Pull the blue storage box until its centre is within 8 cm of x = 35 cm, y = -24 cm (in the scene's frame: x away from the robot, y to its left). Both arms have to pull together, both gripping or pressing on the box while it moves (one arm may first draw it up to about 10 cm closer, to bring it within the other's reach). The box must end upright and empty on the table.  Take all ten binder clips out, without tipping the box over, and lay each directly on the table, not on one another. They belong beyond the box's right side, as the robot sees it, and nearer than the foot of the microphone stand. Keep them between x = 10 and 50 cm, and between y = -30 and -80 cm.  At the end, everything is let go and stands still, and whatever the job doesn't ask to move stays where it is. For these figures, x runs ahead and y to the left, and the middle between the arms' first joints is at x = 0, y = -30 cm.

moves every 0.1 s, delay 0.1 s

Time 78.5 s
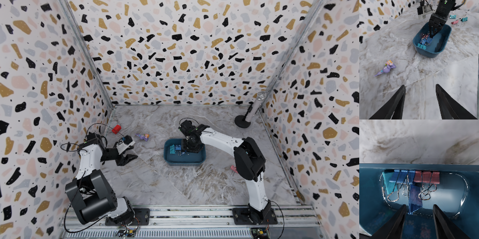C550 R513713360483597516598518500047 L444687345571559539549499413060

R497508503
R497508503
R498507502
R498506501
R498502500
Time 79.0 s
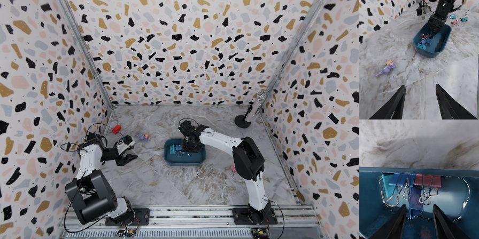C550 R512714361483597518598518500047 L444687345571559539549499413060

hold
hold
hold
hold
R500499500500500500460
R500499500500500500460
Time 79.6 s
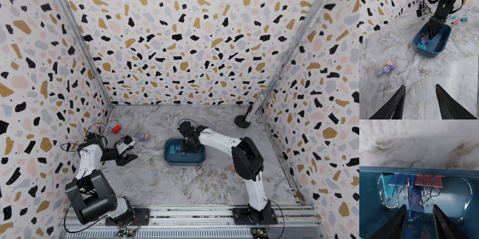C550 R512715361483597518599517501047 L444687345571559539549499413060

R500499500500500500472
R500499500500500500474
R500499500500500500474
R500499500500500500474
R498494494
R495489488
R495477488
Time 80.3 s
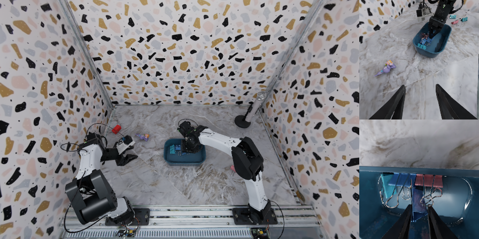C550 R512715361484597518599516502028 L444687345571559539549499413060

R497465489
R499450494
R500439499501503503490
R501433499502503503490
R504432497501503502490
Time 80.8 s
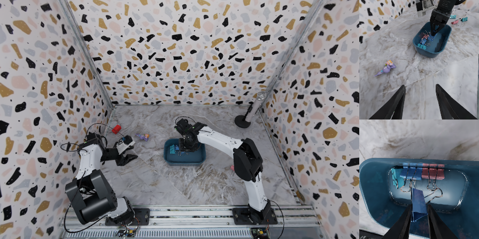C550 R510708358485597517599515503027 L444687345571559539549499413060

R506449494
R508468493
R509486491
R507490493
R504489496
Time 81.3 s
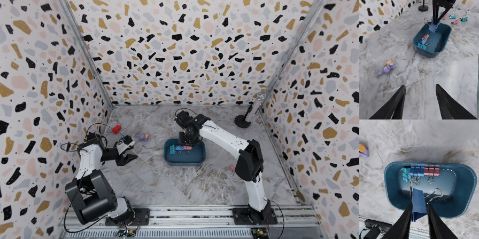C550 R509694359484597517599515503027 L444687345571559539549499413060

R503488497
R502488498
R501489499
R500492500
R500497500
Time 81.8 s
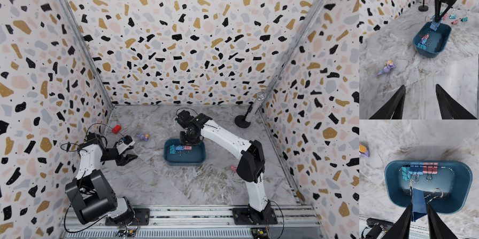C550 R510691358484597518599516501027 L444687345571559539549499413060

hold
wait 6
R516501509499493497490
R533502517498487494490
R556501529496478490490
R573501537494472487490
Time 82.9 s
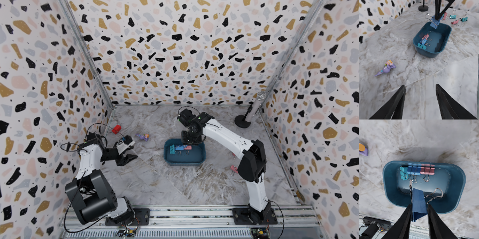C550 R515690360486598517599513506027 L444687345571559539549499413060

R578502539493467486490
R577511534491463484490
R576524528488460482490
R576530527487458480490
R562544520488463483490
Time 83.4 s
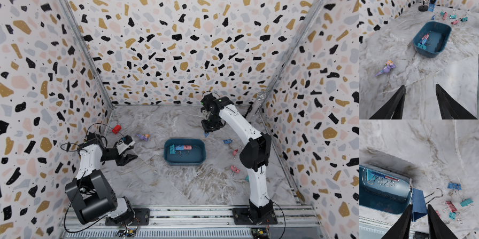C550 R546689379497599511593499537027 L444687345571559539549499413060

R549555515490468486490
R528563505492478492490
R511567503495485496490
R501555505498491499490
R499540508500495501490
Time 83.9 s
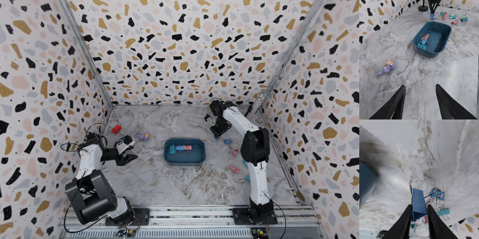C550 R563707381509600501578492562027 L444687345571559539549499413060

R498524510501497502490
R499519506
R501517500497498500521
R502517497496499500521
R502517496495499500519
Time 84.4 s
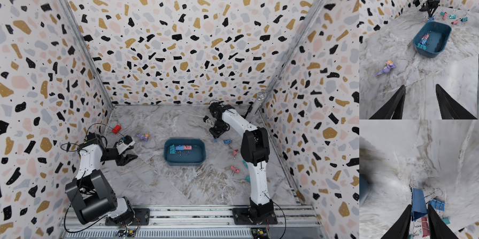C550 R562711385507600507577490563037 L444687345571559539549499413060

R502517495495499499500
R502515496495499500500
R501511496496499500500
R501505497
hold
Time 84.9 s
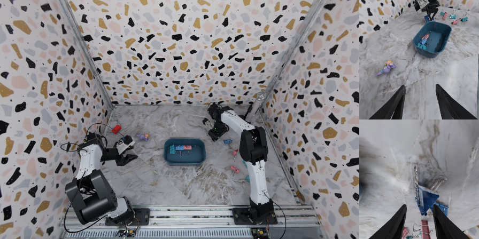C550 R562715384509600503576491565047 L444687345571559539549499413060

hold
hold
R499485499
R497470499
R492457498501502501500
R487451497502504501500
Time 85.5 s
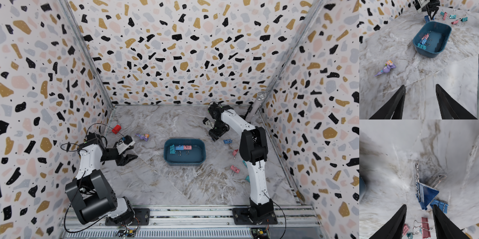C550 R562712384508600502576492565047 L444687345571559539549499413060

R468459482502515503500
R447466470502525505500
R427475460504533507500
R418473459507538509500
R417474462510542510500
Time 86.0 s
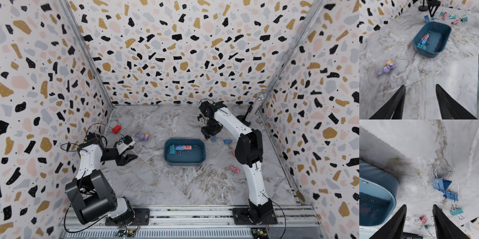C550 R545703377507600503586493550047 L444687345571559539549499413060

R420478465511545510500
R434491476511541509500
R446501486510536509500
R468516501509526507500
R486530509507518504500
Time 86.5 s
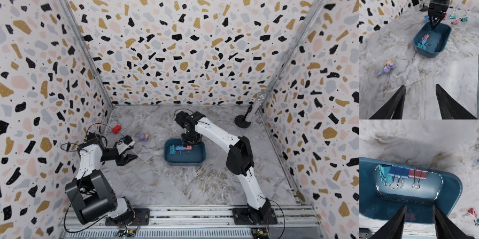C550 R516702362501600509599498514047 L444687345571559539549499413060

R496533512505512502500
R495527515506508502500
R494519517507505503500
R495517515506504502500
R497511512505503501500
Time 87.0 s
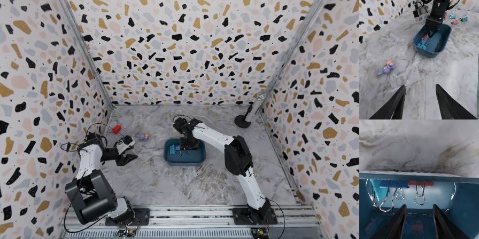C550 R515713362501600509600499503047 L444687345571559539549499413060

R497505510504503500500
R498501509504503500500
R499500508504503500500
R499499507504502500500
R500499507503502500500
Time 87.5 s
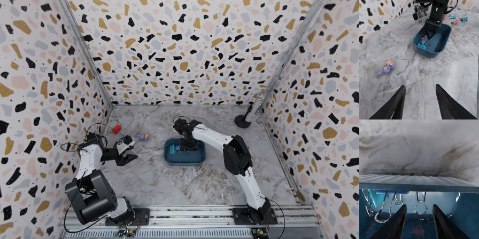C550 R514716363500599511600500502047 L444687345571559539549499413060

R500499505503502499500
R501499504
R500500503
hold
hold
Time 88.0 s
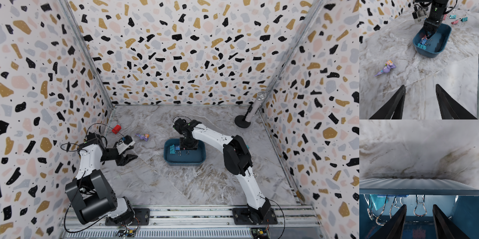C550 R514716365501599513600499500047 L444687345571559539549499413060

hold
hold
hold
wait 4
R500499500500500501460
R500499500500500501460
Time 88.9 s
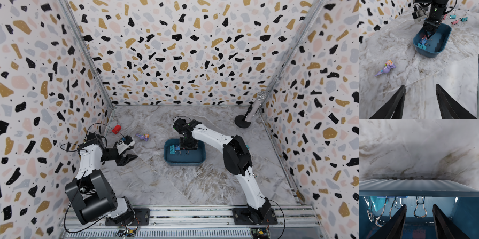C550 R514716365501599514600499500037 L444687345571559539549499413060

R500499500500500500473
R499499499500500500481
R500499499500500500481
R500499500500500500481
R500484500
R500470500
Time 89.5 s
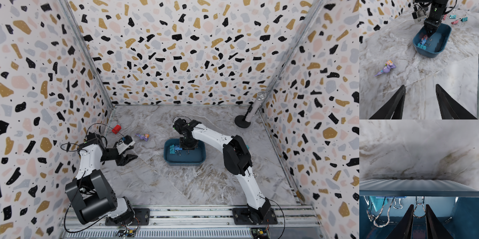C550 R514716365501599514600499500020 L444687345571559539549499413060

R500456499
R503451497
R507450492499500499490
R510451489499500499490
R512470488497500498490
